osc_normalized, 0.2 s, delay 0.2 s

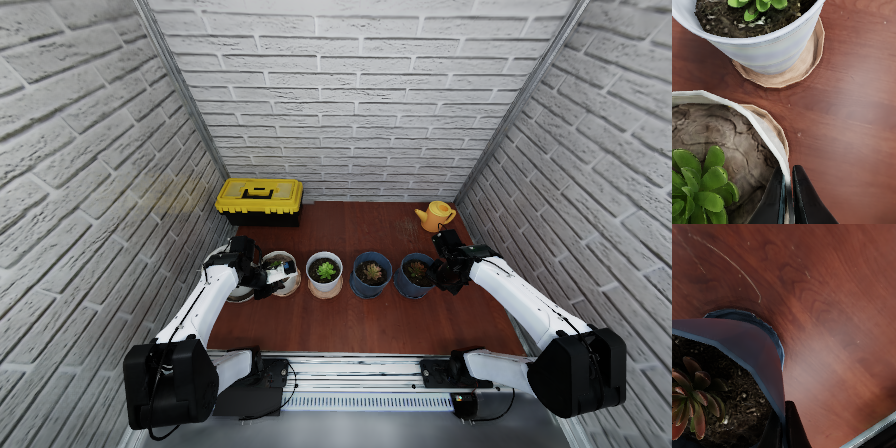R 245 -287 120, 16 -12 -98, -72 -70 -3, 4. L 234 246 122, 18 -46 -87, -96 -27 -6, 5. Camera -52 65 802, 63 -1 -78, 0 -100 1

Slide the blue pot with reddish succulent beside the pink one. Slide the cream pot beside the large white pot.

[-0.001, 0.000, 0.002, 0.000, 0.000, 0.000, 1.00, 0.002, 0.002, 0.000, -0.002, -0.003, -0.001, 1.00]
